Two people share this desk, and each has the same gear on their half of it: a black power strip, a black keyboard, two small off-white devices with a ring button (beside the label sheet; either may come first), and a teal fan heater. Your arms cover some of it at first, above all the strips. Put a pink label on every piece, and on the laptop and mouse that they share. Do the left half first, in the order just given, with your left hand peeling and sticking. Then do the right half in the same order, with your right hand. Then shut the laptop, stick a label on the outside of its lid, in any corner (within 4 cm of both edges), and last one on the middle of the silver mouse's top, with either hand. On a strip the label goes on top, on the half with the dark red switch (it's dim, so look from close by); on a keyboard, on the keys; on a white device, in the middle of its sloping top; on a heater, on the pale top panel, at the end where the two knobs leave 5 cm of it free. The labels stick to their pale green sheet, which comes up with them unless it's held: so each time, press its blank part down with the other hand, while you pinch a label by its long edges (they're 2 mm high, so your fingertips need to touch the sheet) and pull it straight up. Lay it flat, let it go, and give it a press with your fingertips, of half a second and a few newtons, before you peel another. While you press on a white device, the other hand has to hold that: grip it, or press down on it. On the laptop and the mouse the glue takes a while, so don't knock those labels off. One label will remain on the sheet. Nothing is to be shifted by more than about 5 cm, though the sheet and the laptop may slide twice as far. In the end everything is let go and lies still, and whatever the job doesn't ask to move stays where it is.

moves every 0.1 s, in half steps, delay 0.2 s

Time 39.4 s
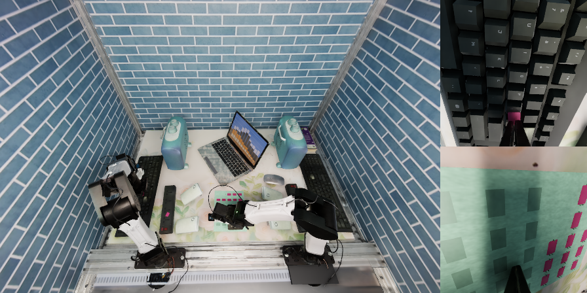C550 R516720327498591541498459591000 L402712351500600500599500514000

R504516493495500497500 L508526493
R504516493495500497500 L510530489
R504514493495498497500 L512530486
R505516491495498497500 L511528488
R504516493495500497500 L511528488
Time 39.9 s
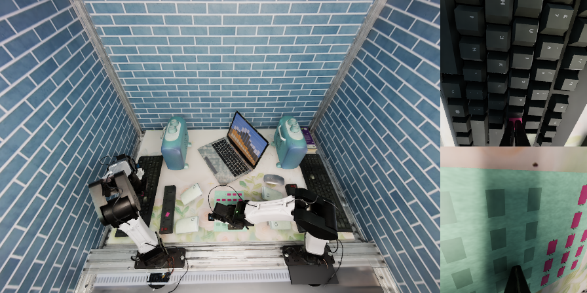C550 R516720327498591541498459591000 L402713351499600502599501514000

R505516491495500497500 L511528488
R504516493495500497500 L511528488
R504516493495500497500 L512528486
R504516493495500497500 L511528488
R504516493495500497500 L511528488
R504516493495500497500 L511528488
R504516493495500497500 L511528488
R504514493495500497500 L511528488
R504516493495500497500 L511528488
R504516493495500497500 L511528488
R504516493495500497500 L511528488
R505516491495500497500 L505512494498500499500
R505516491495498497500 L500496500
R504516493495500497500 L500486500
R504516493495500497500 L500478500
R504516493495500497500 L501466498
R504516493495500497500 L503458495
R504516493495500497500 L519448494502510501500
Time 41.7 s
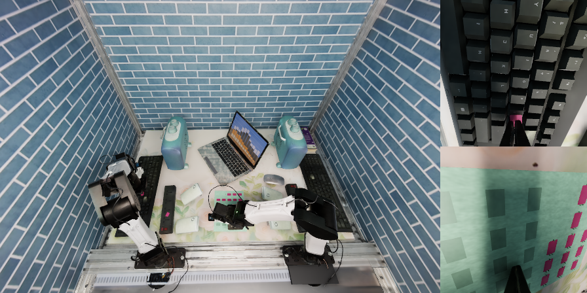C550 R516720327498591541498459591000 L401711352499600502599501514000

R504514493495500497500 L534442491502518501500
R504514493495500497500 L558444487504528502500
R504516493495500497500 L575450489504534502500
R504516493495500497500 L587462488502538501500
R504516493495500497500 L591476480498538499500
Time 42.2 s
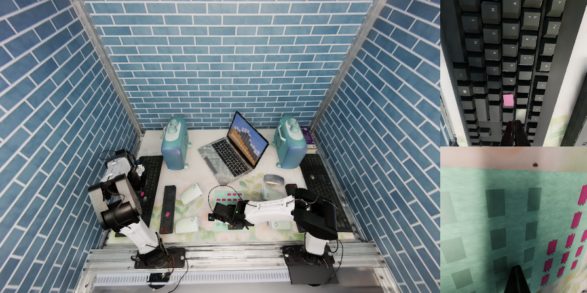C550 R516720327498591541498459591000 L407702352498600503600502506000

R504516493495500497500 L591488472496536498525
R504516493495500497500 L591490472498536499525
R505516491495498497500 L587488475500536500518
R505516491495500497500 L586486477500536500500
R505516491495500497500 L586486477500534500500
